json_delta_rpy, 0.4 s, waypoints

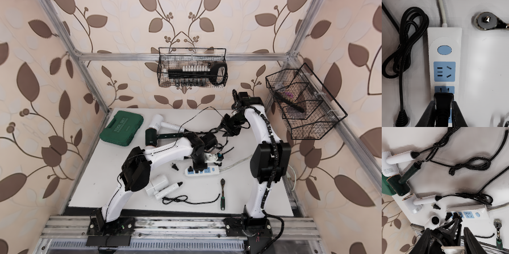R 394 -202 202, 10 49 -86, -42 -77 -48, 40. L 265 -104 75, 2 -17 -98, -100 -9 0, 20. Camera -121 -58 878, 63 1 -78, 1 -100 -1

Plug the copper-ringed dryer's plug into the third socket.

{"right": {"rotation": {"roll": 0.5, "pitch": 0.2, "yaw": 0.1}}, "left": {"position": {"x": -0.1, "y": 1.1, "z": -11.8}, "rotation": {"roll": 0.2, "pitch": 0.0, "yaw": 0.1}, "grip": 0.00}}
